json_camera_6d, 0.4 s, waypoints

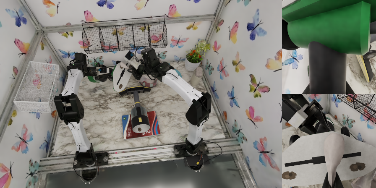R -66 -139 868, -75 -6 66, 46 -77 44, 6. L -203 -140 962, 85 -5 52, 2 100 6, 36. Camera 970, -2 -55 -84
{"right": {"position": [-0.066, -0.139, 0.868], "rotation": [-0.482, -0.635, -0.604, 0.457, -0.770, 0.445], "gripper": 0.006}, "left": {"position": [-0.203, -0.140, 0.962], "rotation": [0.522, 0.037, -0.852, 0.019, 0.998, 0.055], "gripper": 0.036}}

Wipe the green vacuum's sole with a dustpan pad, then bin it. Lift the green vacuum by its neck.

{"right": {"position": [-0.070, -0.131, 0.910], "rotation": [-0.511, -0.662, -0.548, 0.486, -0.748, 0.451], "gripper": 0.000}, "left": {"position": [-0.203, -0.140, 0.962], "rotation": [0.522, 0.037, -0.852, 0.019, 0.998, 0.056], "gripper": 0.000}}
